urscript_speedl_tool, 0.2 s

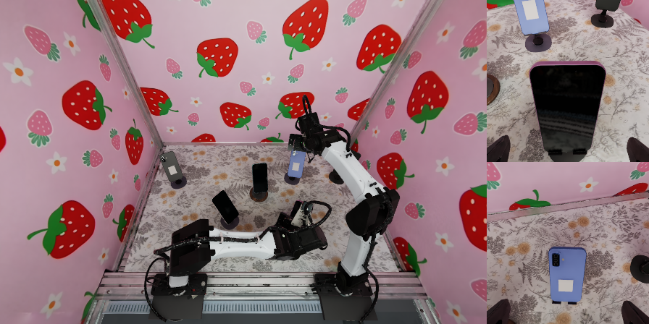R 265 614 599, 14 73 66, 98 -2 -19, 95. L 212 716 300, 39 56 73, 89 -1 -46, 95. Camera 888, 0 77 63, 100 0 0

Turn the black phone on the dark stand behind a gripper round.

speedl(in_tool([-0.002, -0.001, 0.002, 0.00, 0.00, 0.00]), a=5) # right
rq_move(0) # right
speedl(in_tool([-0.008, 0.023, 0.016, 0.03, -0.06, -0.09]), a=5) # left
rq_move(0) # left
